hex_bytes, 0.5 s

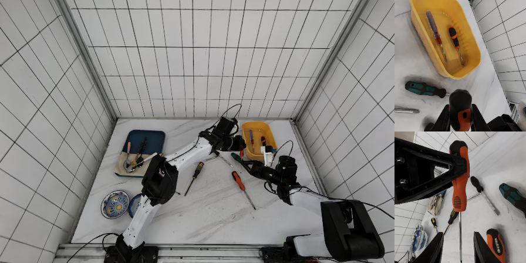R 220 758 454, -71 31 63, 58 77 28, 37. L 211 734 538, 73 62 28, 68 -62 -39, 25. Camera 891, 0 76 65, 100 0 0

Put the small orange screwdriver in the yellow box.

7C47F38C37F98117DF956800800800800800800FFF
